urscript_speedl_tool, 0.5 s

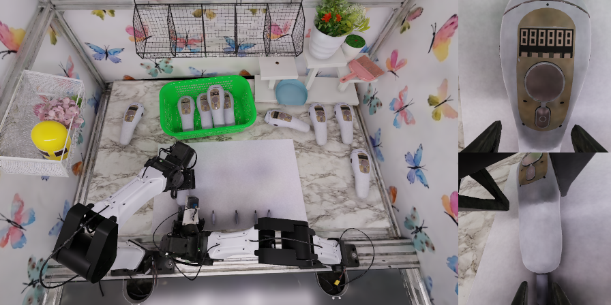R -148 867 193, -35 53 77, 91 40 14, 20. L -163 836 289, -4 97 22, 99 1 11, 69. Camera 894, 1 90 44, 100 -2 0

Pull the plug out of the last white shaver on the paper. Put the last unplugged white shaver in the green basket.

speedl(in_tool([-0.003, 0.003, 0.004, 0.00, 0.00, 0.00]), a=5) # right
rq_move(200) # right
speedl(in_tool([-0.008, -0.001, 0.028, 0.00, 0.00, 0.00]), a=5) # left
rq_move(69) # left
